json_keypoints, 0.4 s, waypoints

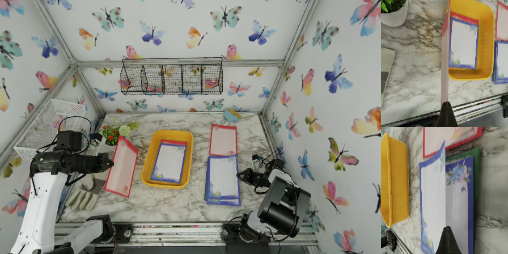R 243 -308 67, 45 61 -65, -6 -71 -70, 1. L 208 263 270, 42 -33 -85, -6 -94 34, 1. Camera -120 -65 901, 63 0 -77, -1 -100 -1
{"right": {"points": [189.0, -380.6, 145.9, 243.9, -300.6, 74.6, 242.6, -315.3, 60.1]}, "left": {"points": [158.2, 302.9, 371.5, 207.8, 253.5, 273.5, 209.2, 272.8, 266.6]}}

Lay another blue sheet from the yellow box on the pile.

{"right": {"points": [182.8, -379.7, 126.0, 234.9, -301.4, 50.9, 233.2, -315.9, 37.2]}, "left": {"points": [158.3, 303.0, 371.6, 207.9, 253.8, 273.5, 209.2, 272.6, 266.8]}}
